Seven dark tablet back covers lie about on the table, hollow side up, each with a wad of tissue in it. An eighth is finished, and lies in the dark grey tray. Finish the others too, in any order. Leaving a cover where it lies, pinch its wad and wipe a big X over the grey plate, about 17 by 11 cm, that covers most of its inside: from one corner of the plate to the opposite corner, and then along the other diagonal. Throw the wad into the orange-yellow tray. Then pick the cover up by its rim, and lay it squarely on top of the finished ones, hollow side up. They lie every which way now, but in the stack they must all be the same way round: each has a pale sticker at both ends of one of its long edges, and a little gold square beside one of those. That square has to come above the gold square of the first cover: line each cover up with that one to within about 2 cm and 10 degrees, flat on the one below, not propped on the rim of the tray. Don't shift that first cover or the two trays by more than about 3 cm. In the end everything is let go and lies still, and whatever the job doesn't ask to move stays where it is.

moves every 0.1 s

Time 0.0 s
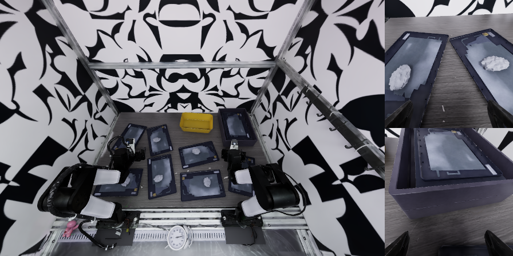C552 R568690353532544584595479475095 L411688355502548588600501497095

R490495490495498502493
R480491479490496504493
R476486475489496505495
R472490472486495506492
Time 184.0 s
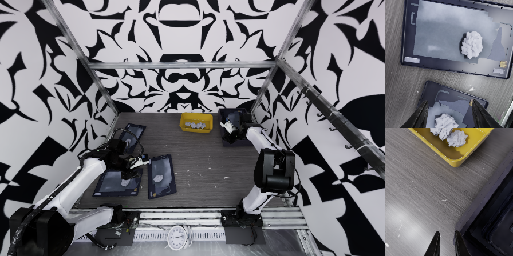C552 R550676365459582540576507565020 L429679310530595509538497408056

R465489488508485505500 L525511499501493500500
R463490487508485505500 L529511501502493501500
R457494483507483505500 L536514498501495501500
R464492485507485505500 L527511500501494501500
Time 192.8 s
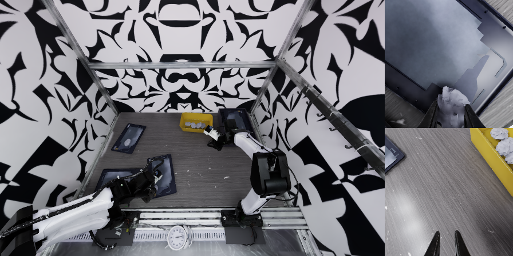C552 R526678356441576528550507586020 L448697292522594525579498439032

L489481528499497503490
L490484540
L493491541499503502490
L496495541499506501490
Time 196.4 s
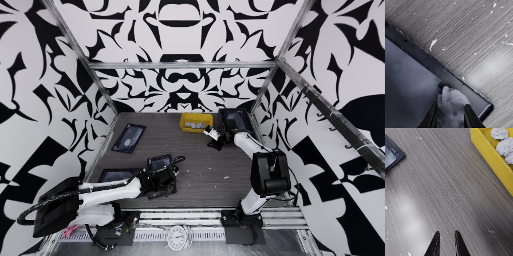C552 R526678356441576528550507586020 L469698299520594526579500439032

L497458498498497502490
L497470499
L491494495498499504490
L491503495497500505490
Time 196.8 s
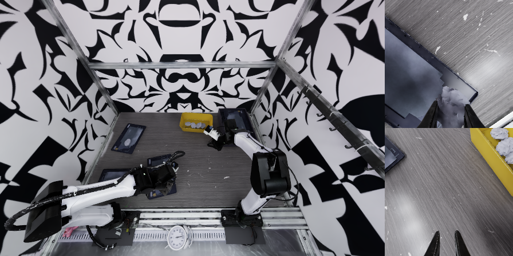C552 R526678356441576528550507586020 L470687299521594526581498441032

L495501498499500503490
L497501499
hold
hold
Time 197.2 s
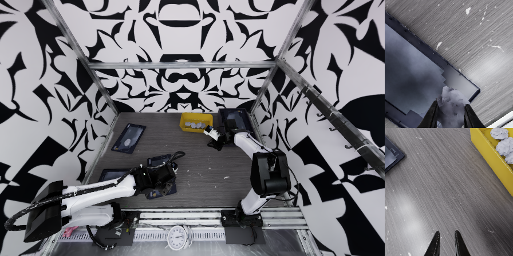C552 R526678356441576528550507586020 L468688298519595525581499441032

hold
L501499501
L501499502
L501499502
L501499502
L501499502
L501499501
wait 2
L502476504
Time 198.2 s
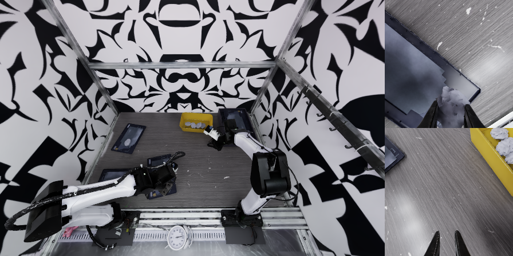C552 R526678356441576528550507586020 L468688298518595525581500441032

L503453508501500499490
L507455522504499497490
L505473531506500497490
L500493537506500498490
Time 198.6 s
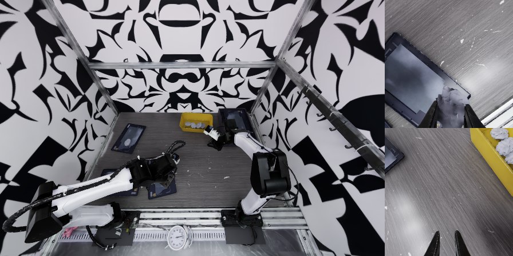C552 R526678356441576528550507586020 L472674306523593530582499442032

L501501529505501499490
L510497534507502496490
L516493539509502493490
L519491547510501491490
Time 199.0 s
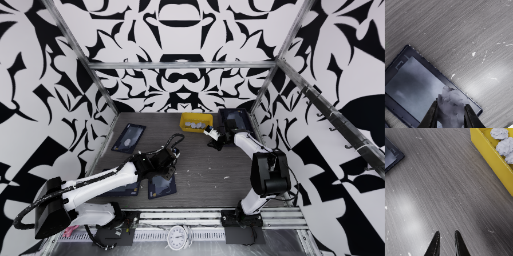C552 R526678355441576528550507586020 L473676316522591535583501444032

L518492538509502492490
L519492538509503492490
L521491540509503491490
L521490547510502490490
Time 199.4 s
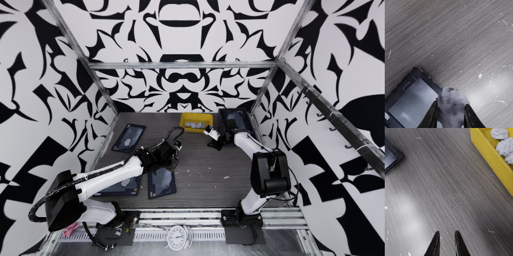C552 R526678355441576528550507586020 L476675328526587541583502445032

L519491538509502491490
L520489538510503490490
L521488541511503490490
L522487548512502489490
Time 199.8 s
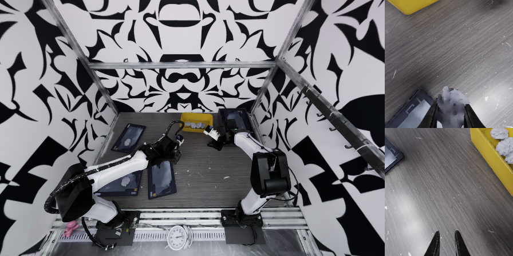C552 R526678355441576528550507586020 L480675339530583548584502445032

L519488540510502491490
L519487540510502491490
L521486542511503490490
L522486549512502489490
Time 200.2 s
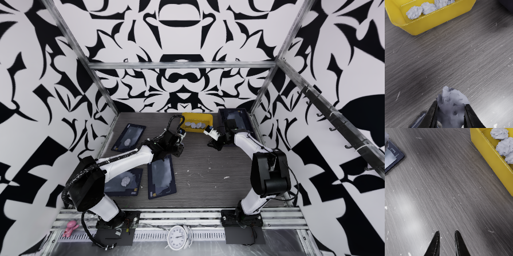C552 R526678355441576528550507586020 L483675349532578553584501446032

L518488540511502491490
L518486540511503491490
L519484542512503490490
L521482550513502489490
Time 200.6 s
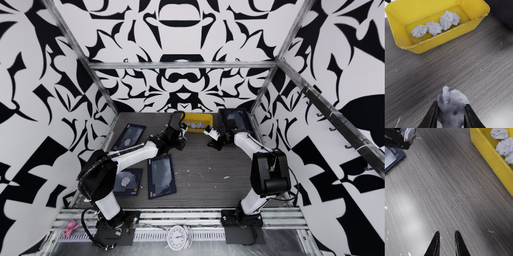C552 R526678355441576528550507586020 L487675363536572559585501447032

L517485541512502490490
L518485540512503491490
L519483541513503491490
L521481549514503490490
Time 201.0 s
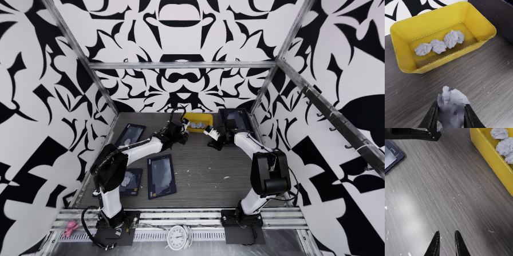C552 R526678355441576528550507586020 L491674375539565565585501448032

L516482541512502491490
L515483540512502491490
L516483541513503491490
L520482548514503490490
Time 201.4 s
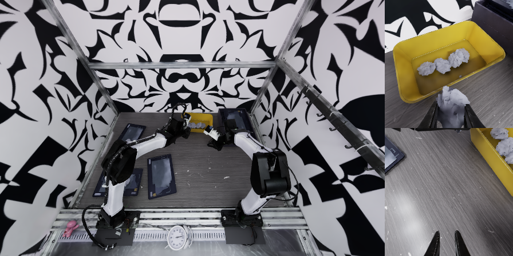C552 R526678355441576528550507586020 L495674387541558570586500449032

L515484539512503491490
L514484539512502491490
L515482540513502491490
L518480546515503491490
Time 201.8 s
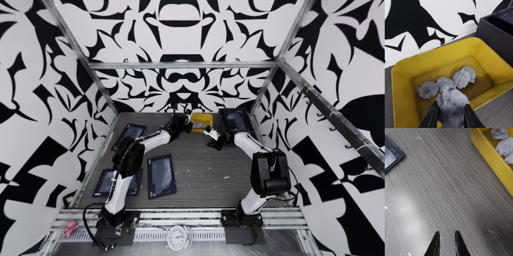C552 R526678355441576528550507586020 L499673399544550575587499450032

L514483538513503492490
L511487532512503493490
L510487528511503494490
L511486527511503494490
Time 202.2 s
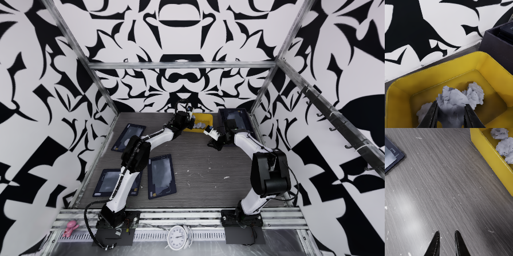C552 R526678355441576528550507586020 L502674409545543578587499450032

L509487523510503494490
L507488519509503495490
L505487516508503495490
L505486515508503495490
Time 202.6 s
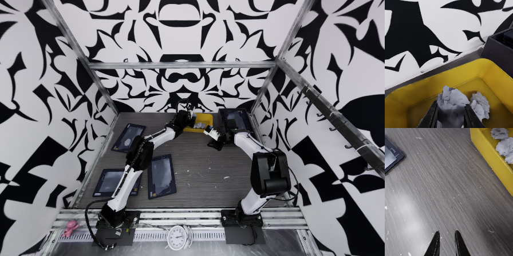C552 R526678355441576528550507586020 L503674414546540580587499450032

L504486514508503495490
L505487514508503496490
L505488514508503496490
L504489511507503496490
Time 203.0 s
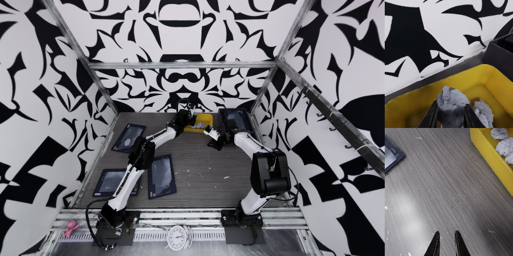C552 R526678355441576528550507586020 L505674417546537581587499451032

L502489508506503497520
L501489505506503497520
L501487505506503497518
L502487505506503497500
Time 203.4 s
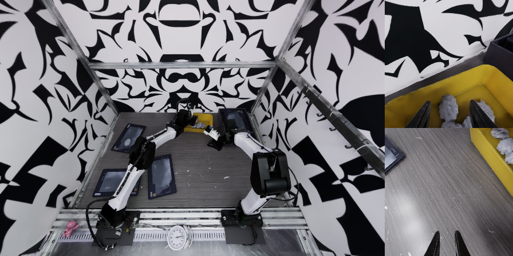C552 R526678355441576528550507586020 L505674417547536581587499450050

L502487505506503497500
L501488504505502497500
L501491503504502498500
L502495501
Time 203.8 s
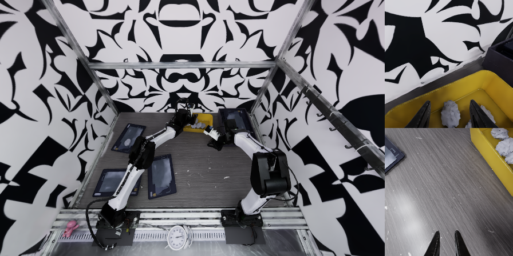C552 R526678355441576528550507586020 L505672418549532581586499449050

L502498500
hold
hold
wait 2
L489502489496498502500
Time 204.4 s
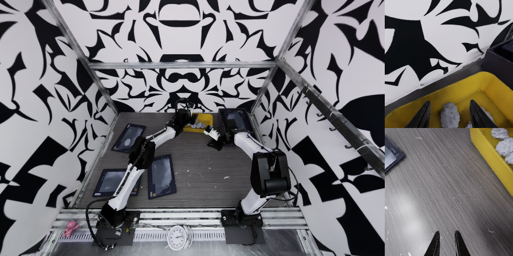C552 R526678355441576528550507586020 L505671418550531581585499448050

L478503479494497504500
L467503469491496505500
L473481478496496502500
L471461481500495500500
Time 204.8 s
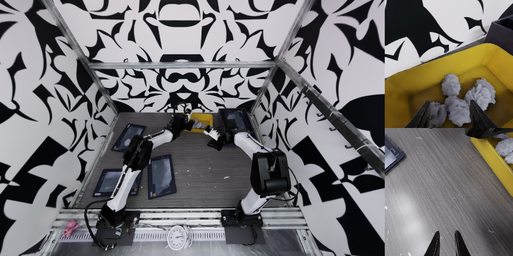C552 R526678355441576528550507586020 L499680410547543578586499449050

L467465479498494501500
L461479470494494503500
L469481478496495503500
L468484476495494503500
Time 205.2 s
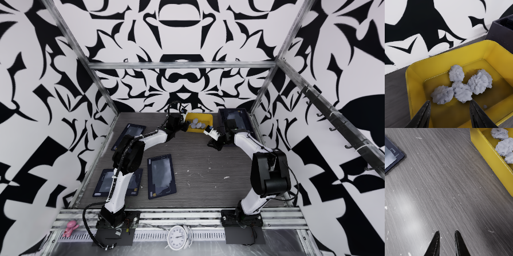C552 R526678355441576528550507586020 L491676404544546577587499451050

L466487473494494504500
L459492465491493505500
L467488474493494503500
L466487474493494503500
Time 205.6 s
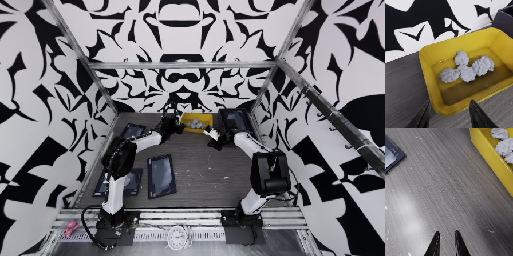C552 R526678355441576528550507586020 L482675396539553575589499454050

L464490471492494504500
L459497463490493505500
L466495471492494504500
L466495471492494504500
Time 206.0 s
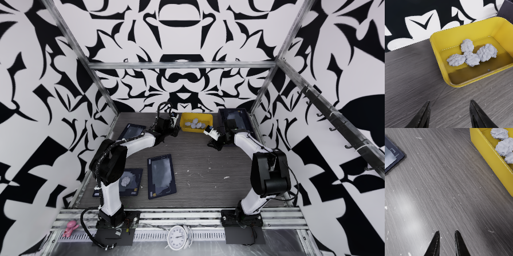C552 R526678355441576528550507586020 L475675389535559573590500456050

L464497468491494504500
L458501461488493505500
L466499468491494504500
L466498468491494504500
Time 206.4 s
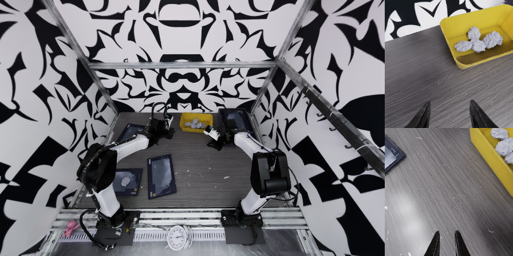C552 R526678355441576528550507586020 L466674382531565569591499460050

L464501465490494504500
L458505458487493505500
L466503466490494504500
R487502499500496500500 L467502465489494504500
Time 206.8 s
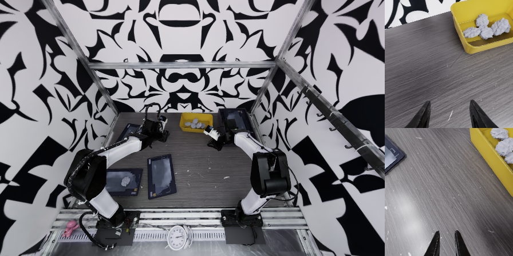C552 R526678355441576528550507586020 L457673374526571566593499463050

R473504497500492500500 L465505462488495504500
R461506496499488500500 L459508455486494505500
R470505500499491500500 L466506462489495504500
R471504503500491500500 L469506461489496504500
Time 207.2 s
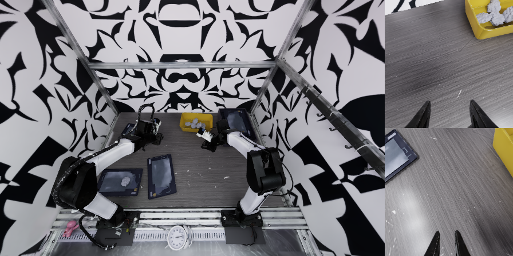C552 R516680353439576520541509591020 L448673367521576562595499468050

R470503502500491501500 L468508459487496504500
R462504501500488501500 L461511453485496505500
R468503499500490501500 L469508460488497504500
R469503499500490501500 L471509458487498504500
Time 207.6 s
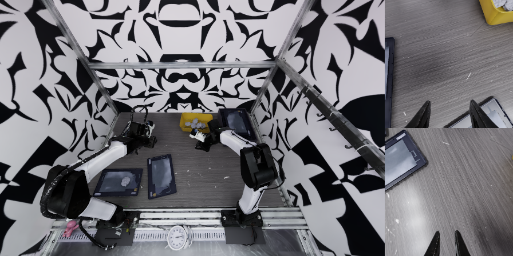C552 R506682352437577513532510594020 L438673359517581557596500472050

R468503499500489501500 L470511455486498504500
R460504500500487501500 L463512450484497504500
R467504498500489501500 L471510457487497504500
R468504496499490501500 L473510456486498503500
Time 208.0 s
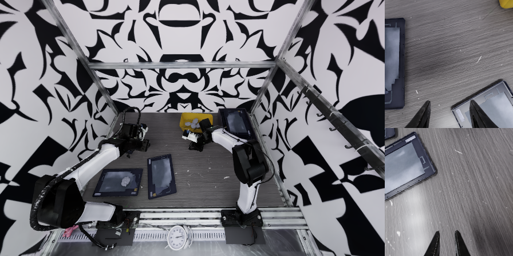C552 R495684352436577506521510597020 L430673352513585551597500476050

R468504496498489501500 L472512453485498503500
R461504498499487502500 L465513448483497503500
R468504497499489502500 L473512455486498503500
R468505493498489502500 L475511454486499503500
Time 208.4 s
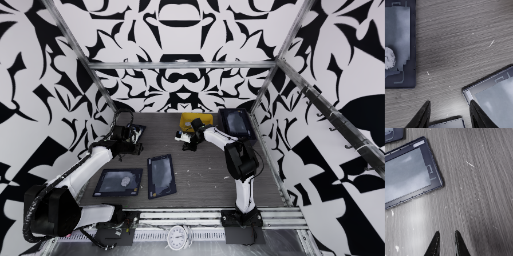C552 R486685351436577500512510599020 L421673345509589545598500480050

R467505494497489501500 L474513451484499502500
R460505496498487502500 L467513446483498502500
R468505494498489502500 L476512453485498502500
R469506490497489501500 L479512451484499502500
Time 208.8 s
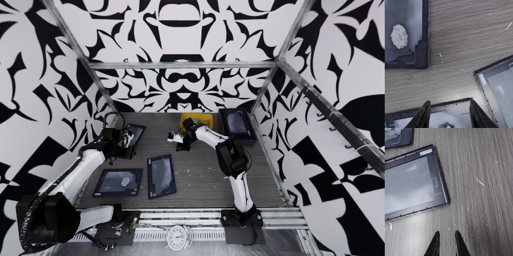C552 R475687350437577492501510599020 L411674337506592538599501483050

R469506491496488501500 L478513449483499501500
R463505494497487501500 L473512446483498501500
R469506492497489501500 L479511451485499501500
R476507488496490500500 L487511454485501500500
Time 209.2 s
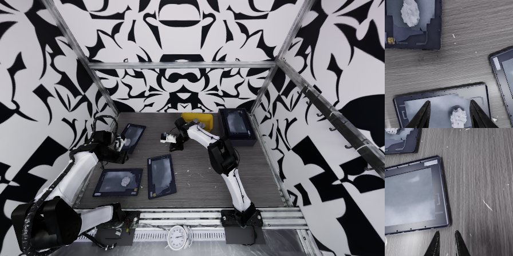C552 R464688350438577486490511599020 L402674329502595530599502487050

R481506489496491500500 L490511457486501499500
R481505493496492500500 L490511459486500499500
R483506493496493501500 L493510461487500499500
R486506491496493500500 L497509464488501498500
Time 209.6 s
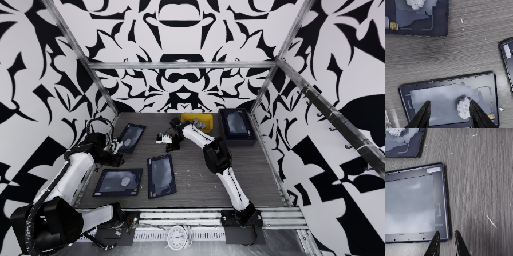C552 R458689350439577481484511598020 L397675324501597525599502487050

R489506491496494500500 L498508466489500498500
R490504492496495500500 L499508468490500498500
R490504492496495501500 L500507469490500498500
R490505492497495501500 L500507469490500498500
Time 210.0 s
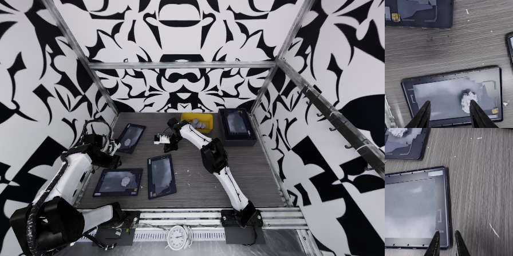C552 R456689349440577479481512597020 L395676321501598522599502488050

R490506493497495501500 L501507469490499498500
R492505493497496501500 L503507472491499498500
R494504494497497501500 L505506474492500498500
R497504494497497501500 L506506475492500498500
